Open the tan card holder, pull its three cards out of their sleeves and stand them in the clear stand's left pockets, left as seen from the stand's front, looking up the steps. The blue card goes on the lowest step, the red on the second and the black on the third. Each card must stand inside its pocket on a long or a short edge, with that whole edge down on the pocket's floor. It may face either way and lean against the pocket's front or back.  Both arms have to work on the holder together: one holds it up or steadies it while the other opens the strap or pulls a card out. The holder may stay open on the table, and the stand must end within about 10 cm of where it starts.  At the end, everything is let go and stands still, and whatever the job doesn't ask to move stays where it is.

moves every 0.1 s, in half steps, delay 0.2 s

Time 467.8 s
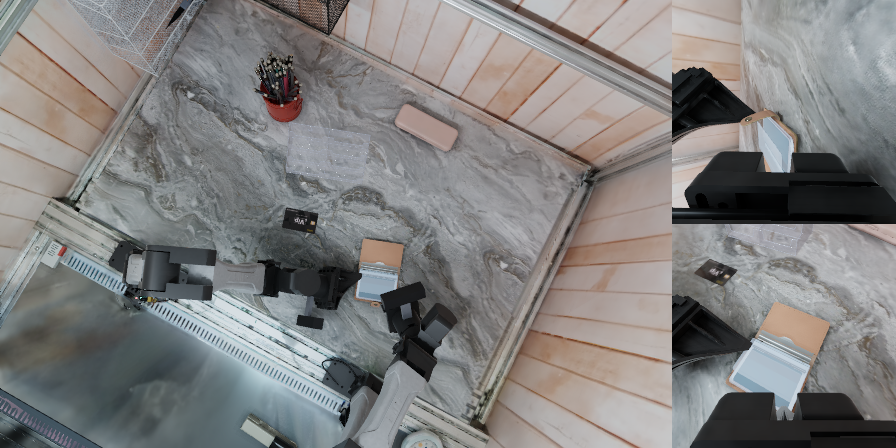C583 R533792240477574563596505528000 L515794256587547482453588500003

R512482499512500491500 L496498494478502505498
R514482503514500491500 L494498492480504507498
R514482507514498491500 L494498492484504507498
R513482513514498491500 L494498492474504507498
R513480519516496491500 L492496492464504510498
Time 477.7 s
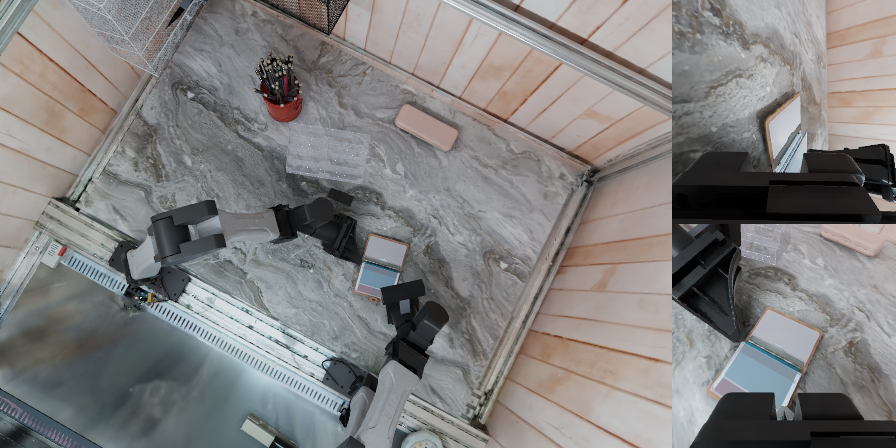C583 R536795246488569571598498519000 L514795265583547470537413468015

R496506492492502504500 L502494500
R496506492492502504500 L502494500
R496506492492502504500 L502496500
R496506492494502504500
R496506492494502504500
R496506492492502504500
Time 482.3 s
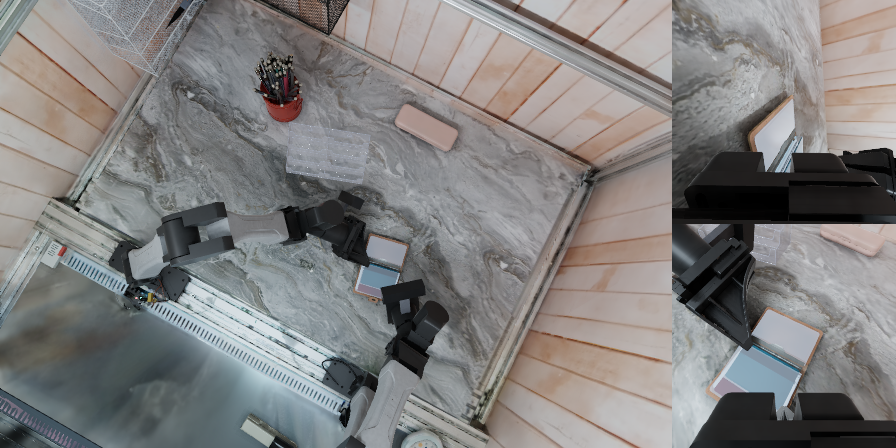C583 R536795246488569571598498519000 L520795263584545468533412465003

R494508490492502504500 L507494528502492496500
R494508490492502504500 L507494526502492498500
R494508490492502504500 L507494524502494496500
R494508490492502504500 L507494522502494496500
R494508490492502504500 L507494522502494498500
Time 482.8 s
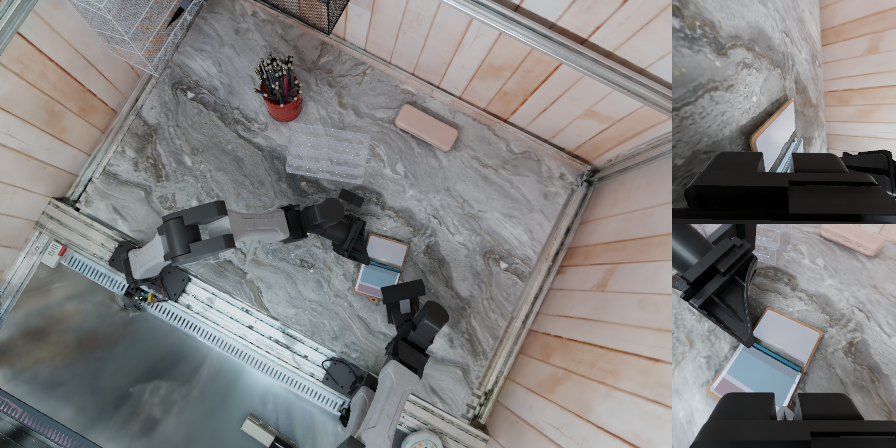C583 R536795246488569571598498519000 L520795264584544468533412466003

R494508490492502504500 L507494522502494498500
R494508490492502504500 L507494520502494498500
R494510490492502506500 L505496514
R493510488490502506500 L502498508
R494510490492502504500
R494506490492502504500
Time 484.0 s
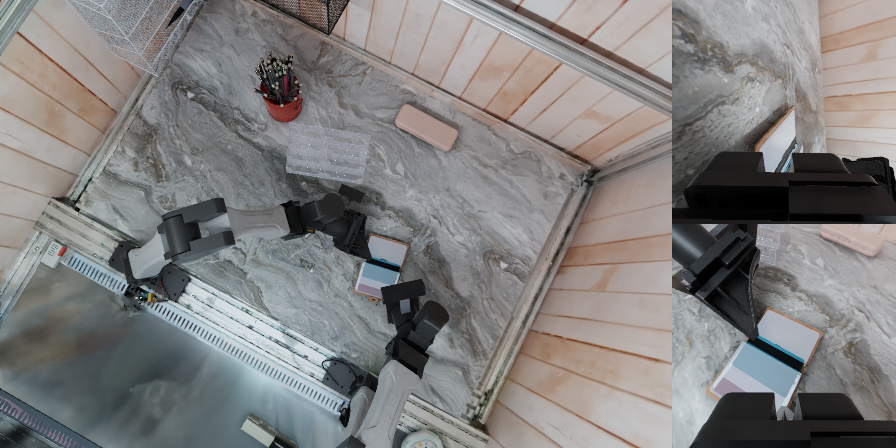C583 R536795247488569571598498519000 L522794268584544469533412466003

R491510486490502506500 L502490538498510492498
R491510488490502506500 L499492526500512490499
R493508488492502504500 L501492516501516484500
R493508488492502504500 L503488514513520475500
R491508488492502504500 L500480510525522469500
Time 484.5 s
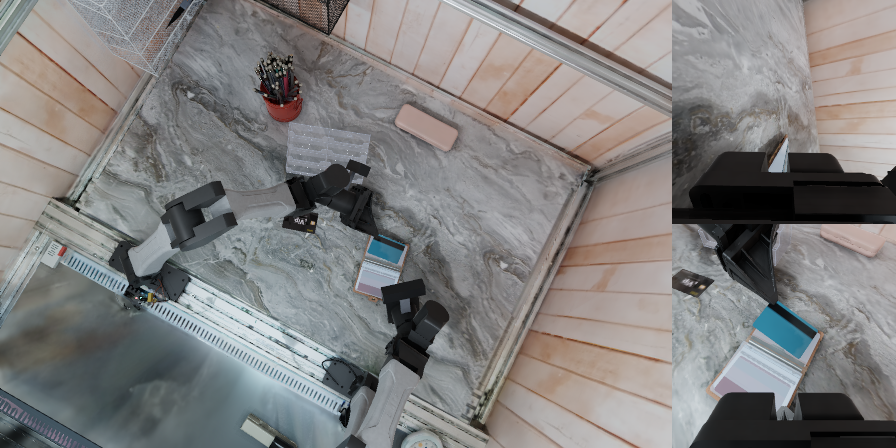C583 R536795247487569571598498519000 L526789281587538468526411464000

R491508488492502506500 L490464502535522466500
R491510488490502506500 L482452491540524464500
R491510488490502506500 L469444481543524466500
R491508488492502504500 L457430480544524464500
R493506488492502504500 L444424496546522464500
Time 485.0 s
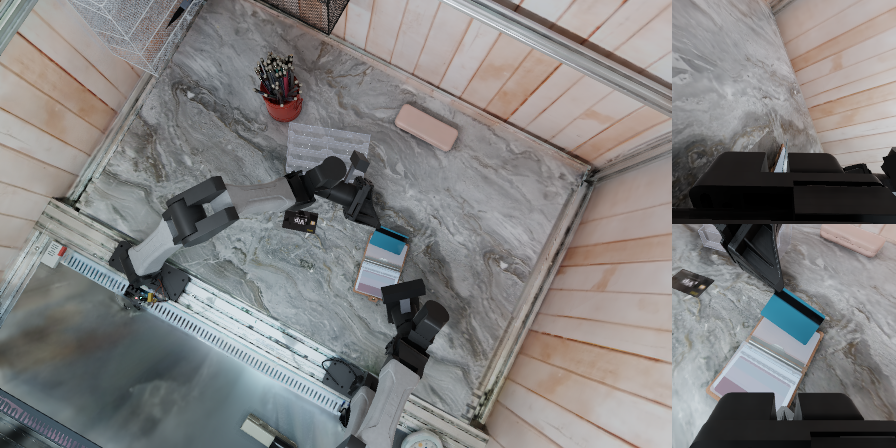C583 R536795247487569571598498519000 L526787286590530467509415448000

R493506488492502504500 L433424515548518462500
R491510488490502506500 L443438515537516470500
R491508488490502506500 L439450519533514475500
R491508488492502506500 L435460517533512477500
R493506488492502504500 L421464516533512479500
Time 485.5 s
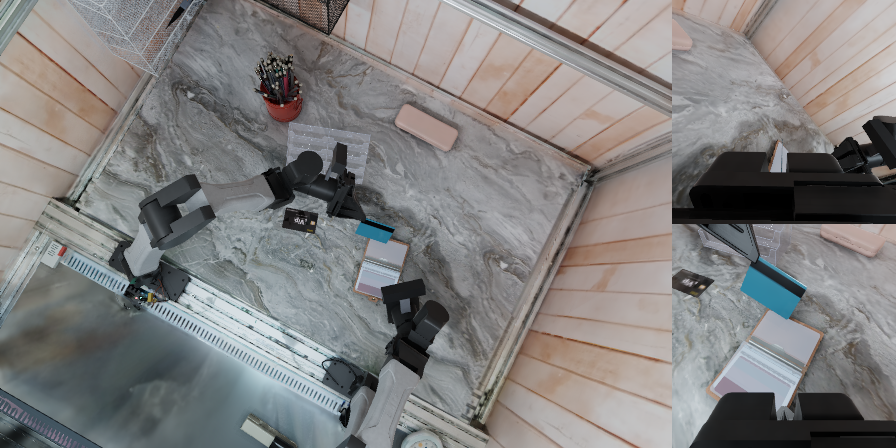C583 R536795247487569571598498519000 L517779291593523470494431428000

R491508488492502504500 L419460522535512476500
R491508488492502506500 L421454527537512474500
R491508488492502506500 L423452525537512474500
R491510488490502506500 L423456521537514474500
R493508488490502504500 L423458519537514474500
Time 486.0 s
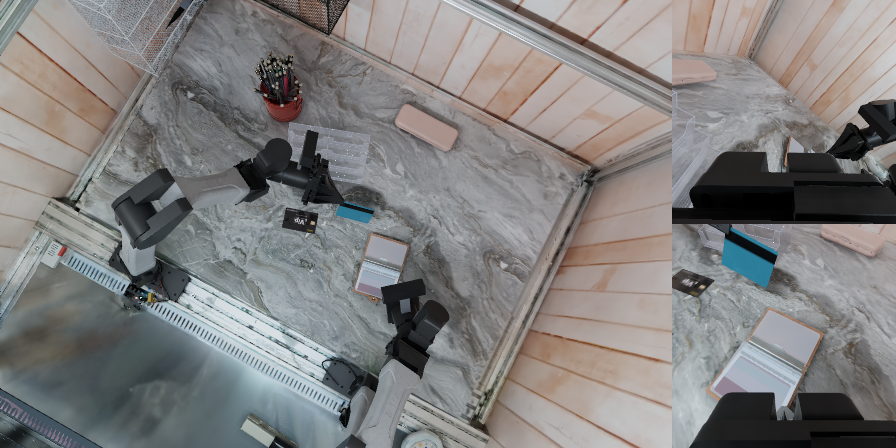C583 R536795247487569571598498519000 L503776301595520476490446416000

R493508488492502504500 L423462515535514476500
R493506488492502504500 L423462515535514478500
R491508488492502504500 L423462517535512478500
R491508488492502506500 L425462515535512478500
R491510488490502506500 L429468517533512481500
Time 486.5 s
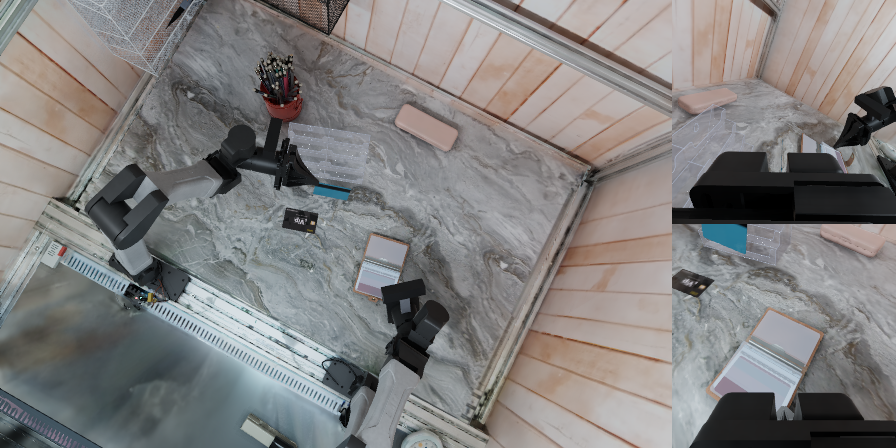C583 R536795247487569571598498519000 L488772312597513482487465407000

R491510488490502506500 L437472513529512483500
R491508488492502504500 L444476506523512485500
R493506488492502504500 L454478498519512487500
R493508488492502504500 L472484493516514489500
R491510488490502506500 L484488491512514493500
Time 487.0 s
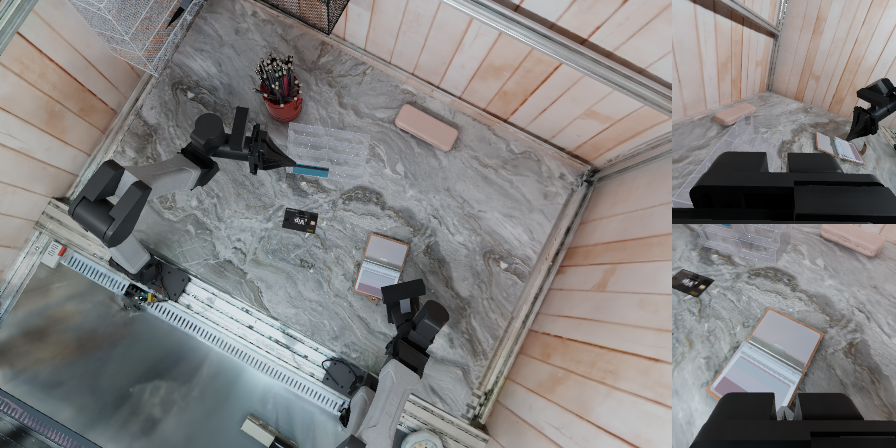C583 R536795247487569571598498519000 L475770323599507487489482402000

R491508488492502506500 L492494490508514496500
R491508488492502504500 L496500492504514498500
R493506488492502504500 L498502494502512498500
R491508488492502506500 L498504496502512498500
R491510488490502506500 L498506496502512498500
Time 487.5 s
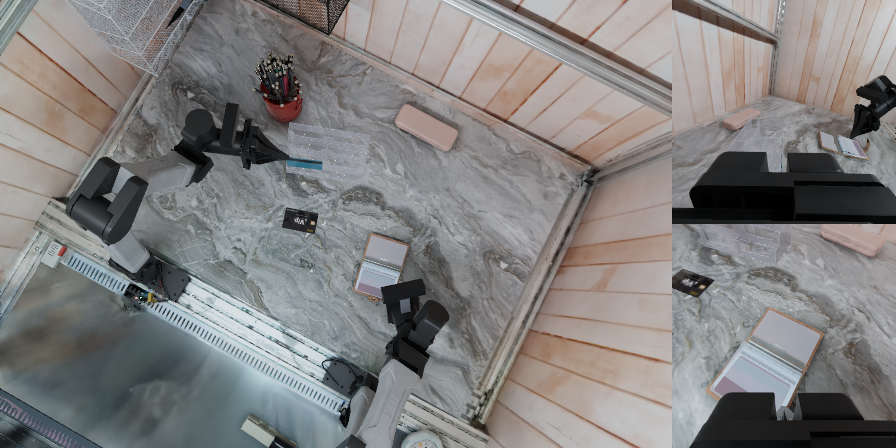C583 R536795247487569571598498519000 L473769326599505487488486402000

R491510488492502506500 L498504496502512498500
R491508488492502504500 L500502490502512498500
R493506488492502504500 L499498484502512498500
R491508488492502506500 L501498480502512498500
R491510488490502506500 L501498480500512500500
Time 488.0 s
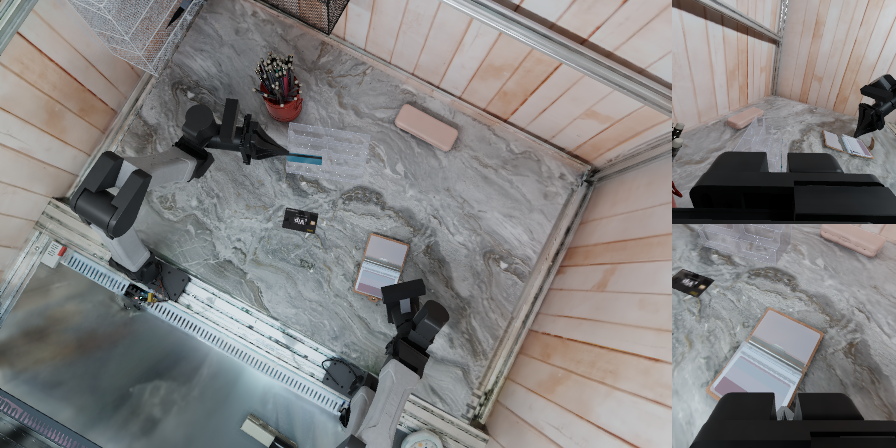C583 R536795247487569571598498519000 L473770328599505488488487402000

R491508488492502506500 L501498480500512500500
R491508488492502504500 L499500480500512500500
R491506488492502504500 L499500482498510500500
R491510488492502506500 L499502486498508500500
R491510488490502506500 L502502490
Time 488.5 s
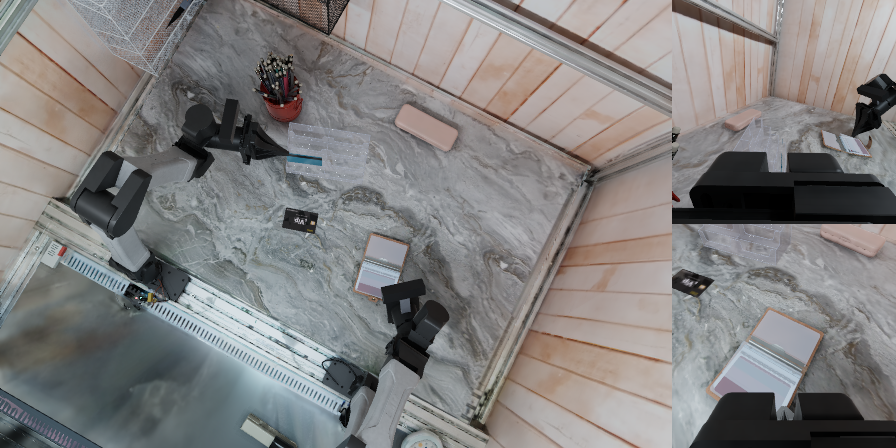C583 R536795247487569571598498519000 L473769327599504485485488402000

R491510488490502506500 L502502494
R493508488492502504500
R493506488492502504500
R493506488492502504500
R491508488492502506500 L502518510
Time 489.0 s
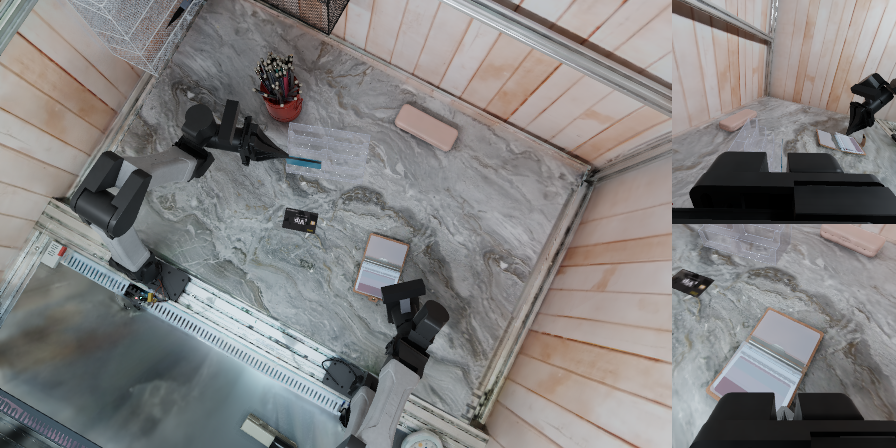C583 R536795247487569571598498519000 L472769326598504482483488402000

R491508488492502506500 L505534518
R491508488492502506500 L505540516
R493508488492502504500 L502534506
R493508488492502504500 L500526500506500498500
R491510488490502504500 L500522498508500496500
R491510488490502506500 L500518496508500498500
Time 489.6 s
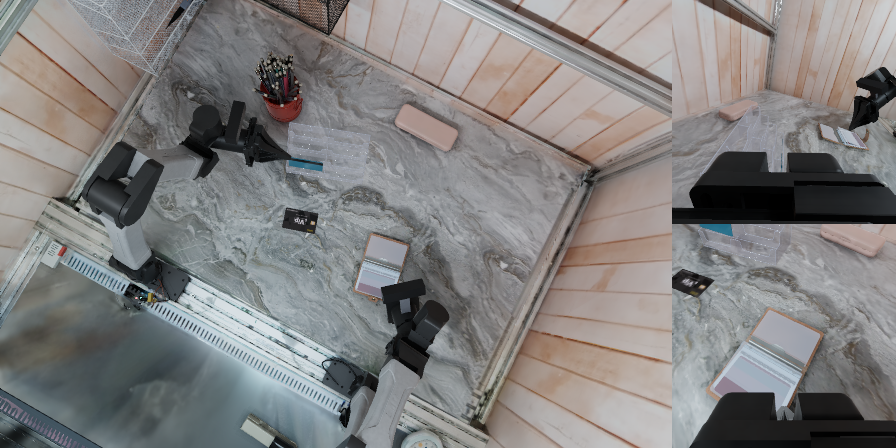C583 R536795247487569571598498519000 L473778327598506482483484403000

R491508488492502506500 L498520494506500498500
R491508488492502506500 L496518494
R493506488492502504500 L496522492
R493508488492504504500 L496526490
R493508488492502504500 L496518492
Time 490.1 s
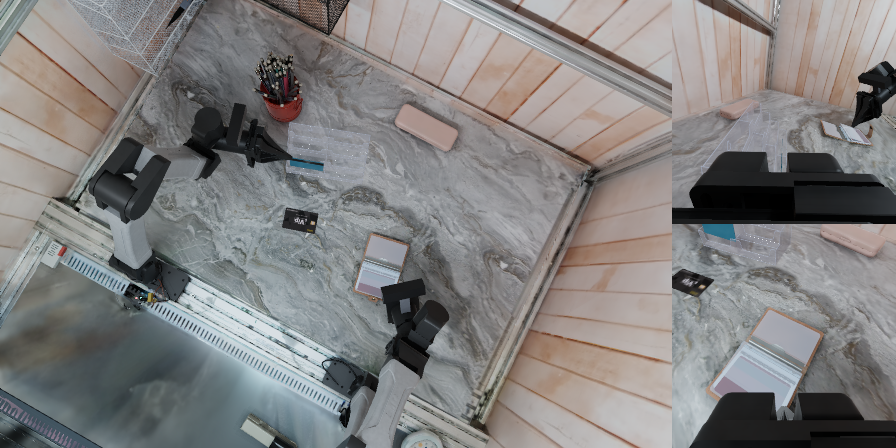C583 R536795247487569571598498519000 L473781328598505482483486402000

R491510488492502506500 L496514492
R491510488490502506500 L496514492
R491508488492502506500 L496514492
R493508488492502506500 L496514492
R493508488492502504500 L496510492
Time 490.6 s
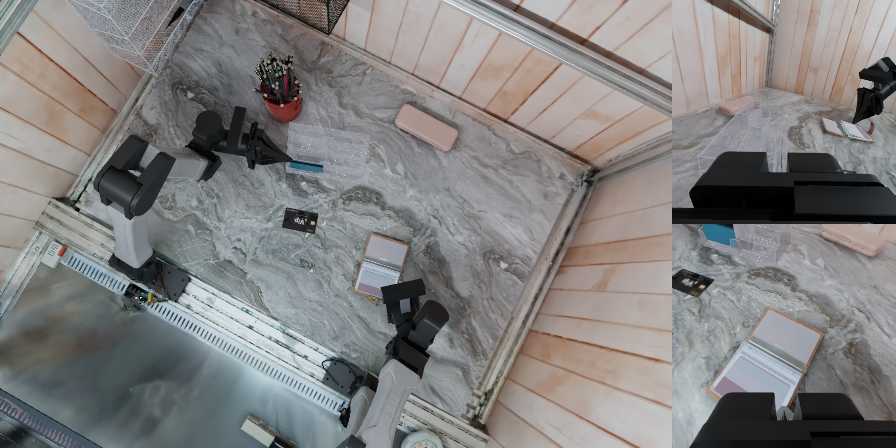C583 R536795247487569571598498519000 L473784327598505482483486402000

R493508488492502504500 L496506494502498500514
R493508488492502504500 L496506494502498500514
R491508488492502506500 L496506494502498500513
R491508488492502506500 L496506494
R491508488492502506500 L498504496
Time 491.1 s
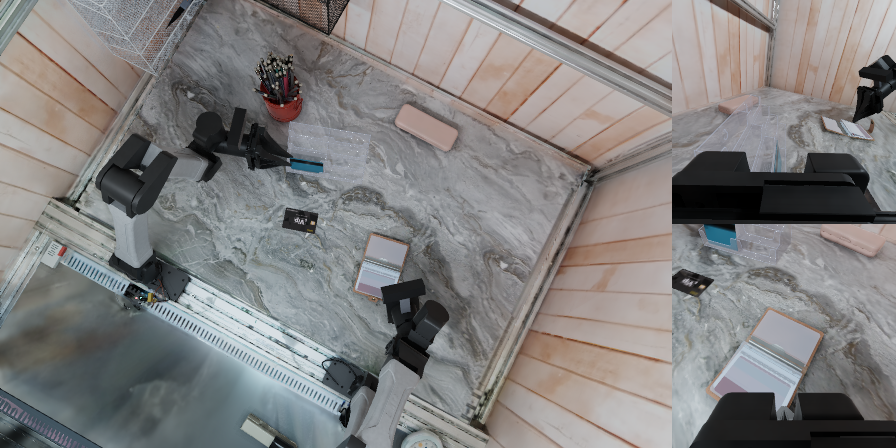C583 R536795247487569571598498519000 L473785327598505482483486402013

R493508488492502506500
R493508488492502504500
R493508488492504504500
R493508488492504504500
R491510488490502506500
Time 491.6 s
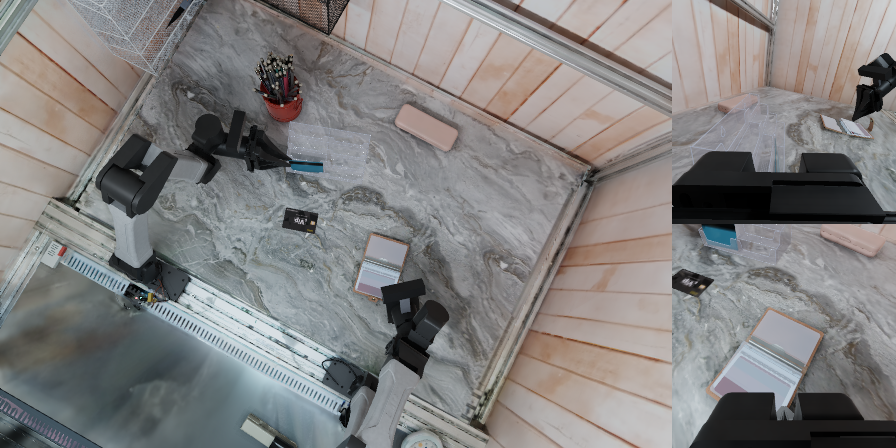C583 R536795247487569571598498519000 L472785326598505482483487402013

R491510488490502506500
R491508488492502506500
R493506488492502504500
R493506488492502504500
R491508488492502506500
R491508488492502506500 L486494499500502500500
R491510488492502506500 L472490497498504502500
R493508488492502506500 L468472491508506500500
R493508488492502504500 L465450488516508499500
R493508488492504504500 L495450466534514495500
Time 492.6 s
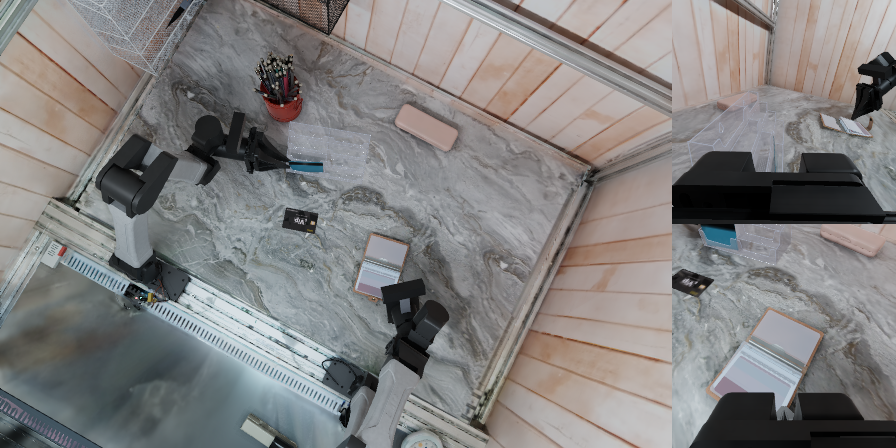C583 R536795247487569571598498519000 L470786325598506482483486402013

R493508488492504504500 L522466445544520494500
R491510488492502506500 L539496428548524498500
R491510488490502506500 L548512418548526500500
R491510488490502506500 L530506451536514500500
R493508488492502504500 L528500461540512498500
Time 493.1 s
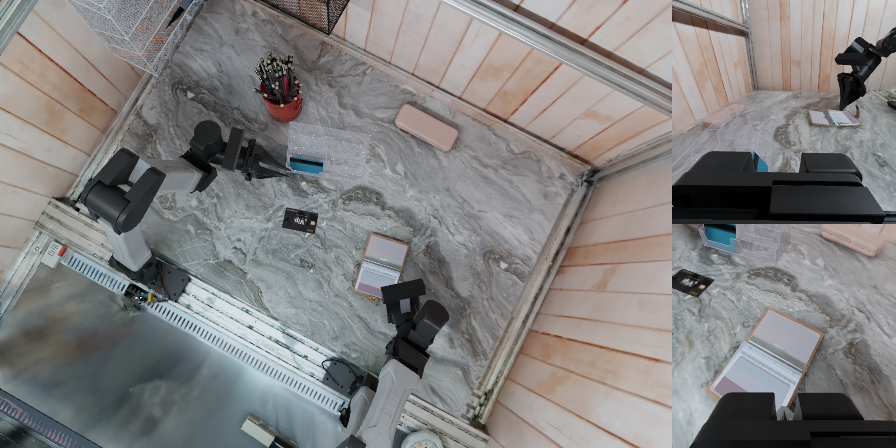C583 R536795247487569571598498519000 L473781316596508473472508404013

R493506488492502504500 L532500459544512498500
R491506488492502504500 L525496469536508498500
R491508488492502506500 L530500455538512498500
R491510488492502506500 L532504453542512500500
R491510488492502506500 L540504444548516500500
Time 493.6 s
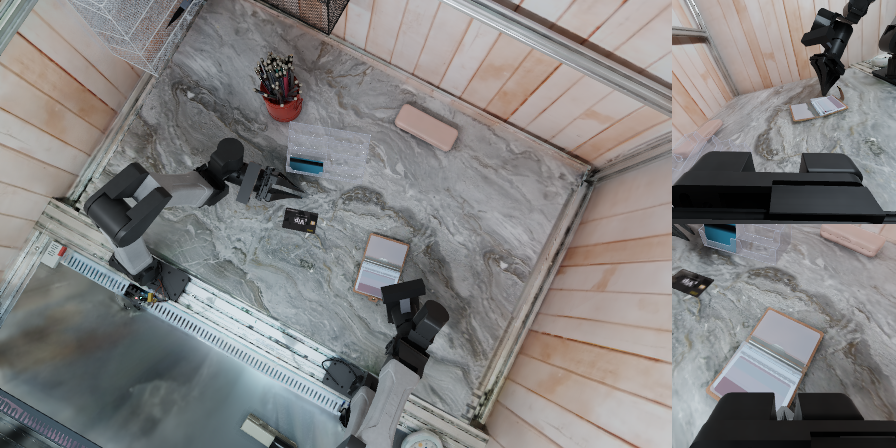C583 R536795247487569571598498519000 L481783304592515464461530413013

R493508488492502506500 L545502434550520500500
R493508488492502504500 L530498461538512498500
R493508488492502504500 L533494469540510498500
R493508488492504504500 L541490468544512496500
R493510488492502506500 L535484478536508494500
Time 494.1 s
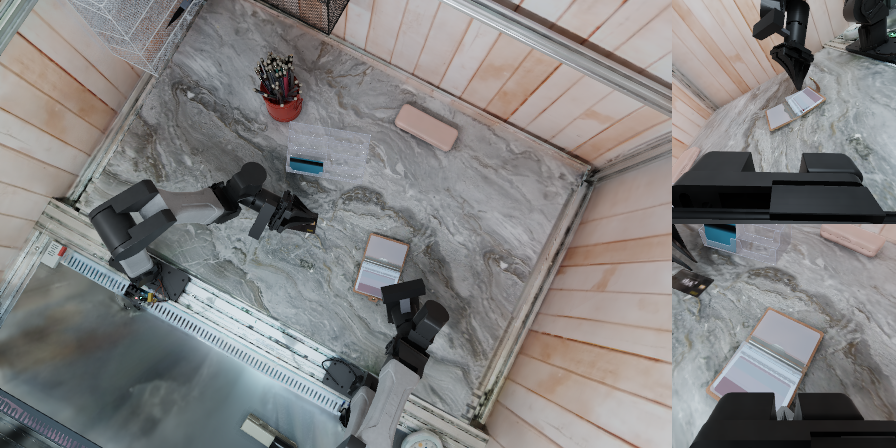C583 R536795247487569571598498519000 L487787290587526457450549429013

R491510488492502506500 L542482464538512494500
R491510488492502506500 L544484462542514494500
R493508488492502504500 L537482478534508495500
R493508488492504504500 L543482466538512494500
R493508488492502504500 L544488460542514496500
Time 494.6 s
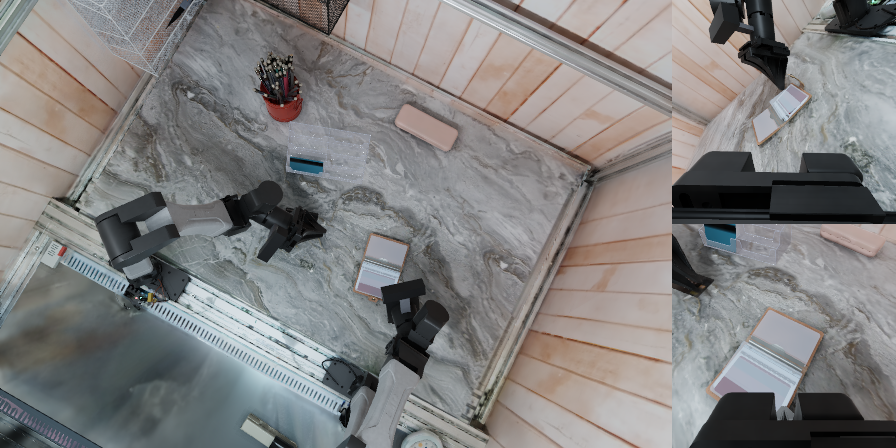C583 R536795247487569571598498519000 L494789281582535455444564447013

R491508488492502506500 L535488474534510497500
R491510488490502506500 L542488464536512496500
R491508488492502506500 L544498462540512496500
R493508488492502506500 L535500476532508499500
R493506488492502504500 L541504474536508492500
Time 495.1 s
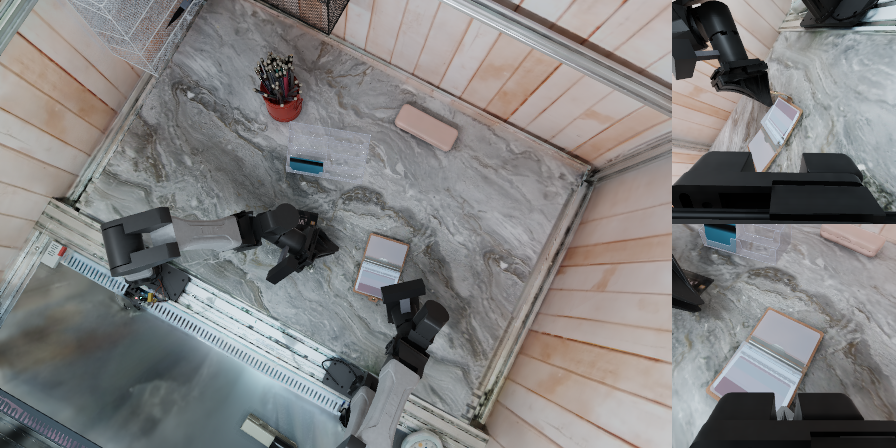C583 R536795247487569571598498519000 L502788270578543455442576471013

R493508488492502504500 L541510482540504490500
R493508488492502504500 L536510494534500493500
R491510488492502506500 L542506498535498484500
R491508488492502506500 L544498504535496478500
R491508488492502506500 L544496508531496477500
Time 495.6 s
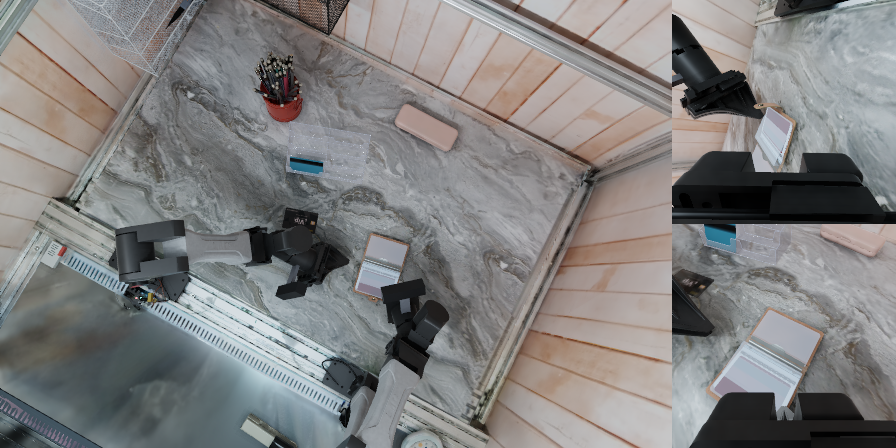C583 R536795247487569571598498519000 L507791263577550460443582491013

R493508488492502504500 L538490508531496479500
R493510488492502504500 L536482508533498479500
R493510488492502506500 L534478505531498479500
R491510488492502506500 L532484501529498481500
R493508488492502504500 L526486501519498485500
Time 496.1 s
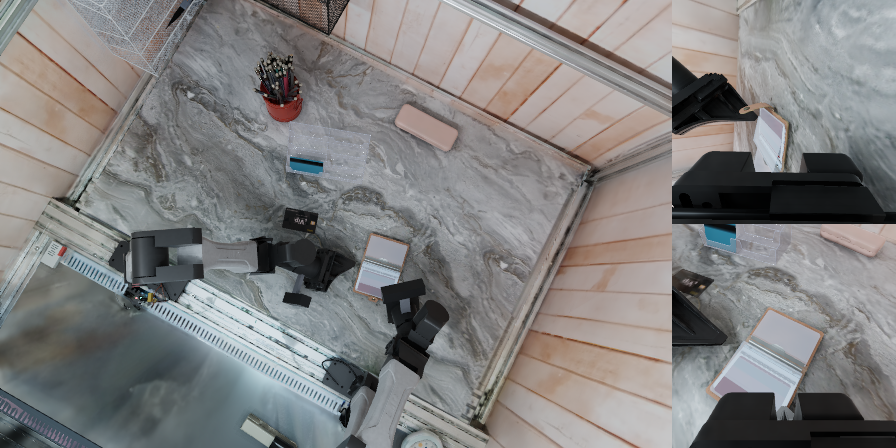C583 R536795247487569571598498519000 L511794263581550468449586506013

R493508488492502504500 L522490503512498489500
R493508488492504504500 L522492503504500494500
R491508488492502506500 L520494501
R491508488492502506500 L520496499
R491510488492502506500 L520494499
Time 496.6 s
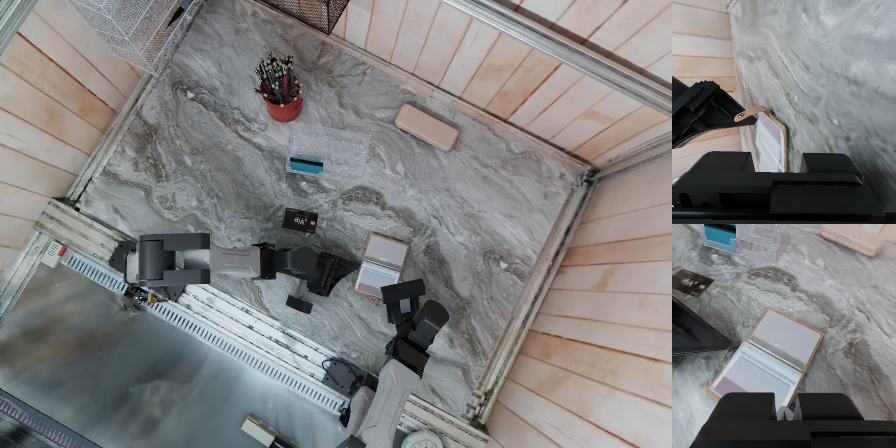C583 R536795247487569571598498519000 L513795262583549472453587514013

R493510488492502506500 L518492499
R493510488492502506500 L518490499
R493508488492502504500 L516488499
R493506488492502504500 L516488499
R493508488492502504500 L516488499
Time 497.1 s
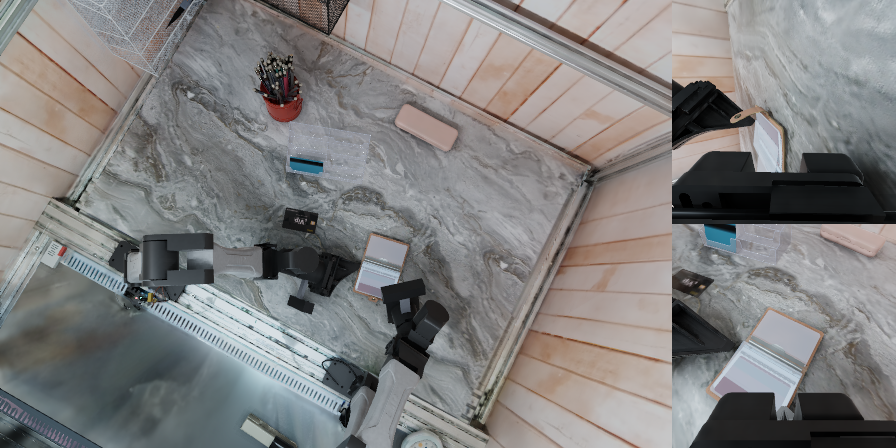C583 R536795247487569571598498519000 L513796261583549472453587515013

R493508488492502504500 L516488499
R493508488492502504500 L512490501
R493508488492502506500 L506494502
R491510488492502506500
R491508488492502506500
R493508488492502504500
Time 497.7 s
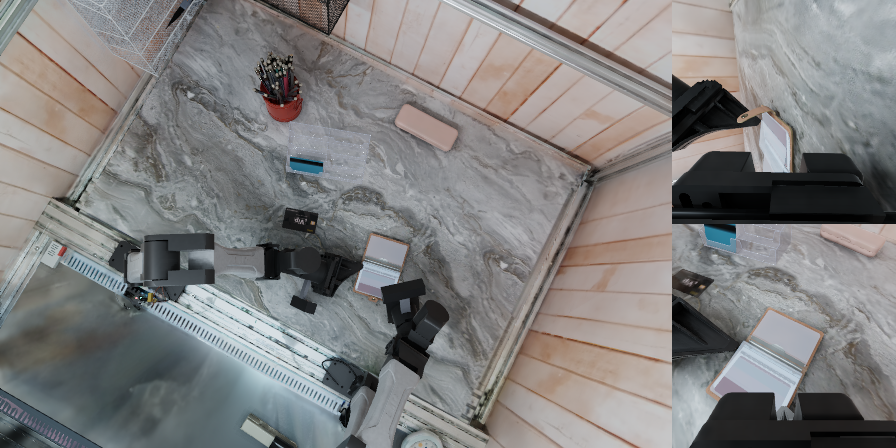C583 R536795247487569571598498519000 L515794261584547472455588515013

R493508488492504504500
R493510488492502504500
R491510488492502506500 L500502500498500502500
R491510488492502506500 L500506500
R491508488492502506500 L500506498
R493508488492502504500 L500508498
R493508488492502504500 L502504498
R493508488492502506500 L504500498
R491510488492502506500 L506498498
